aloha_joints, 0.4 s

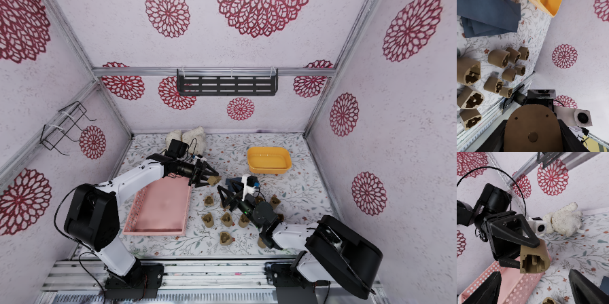R joints 44 85 17 71 2 31, 277 -38 196, 73 68 7, 62 -61 -49, 71. L joints -21 104 75 -31 63 -54, 318 19 187, -11 -91 -40, 28 -42 87, 45. Camera -52 -41 799, 64 -1 -77, -1 -100 0
[-0.372, 1.809, 1.316, -0.547, 1.091, -0.937, 0.51, 0.770, 1.478, 0.298, 1.246, 0.033, 0.536, 0.81]

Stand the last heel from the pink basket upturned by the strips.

[-0.405, 1.756, 1.243, -0.357, 1.076, -1.190, 0.34, 0.766, 1.477, 0.297, 1.239, 0.031, 0.538, 0.82]
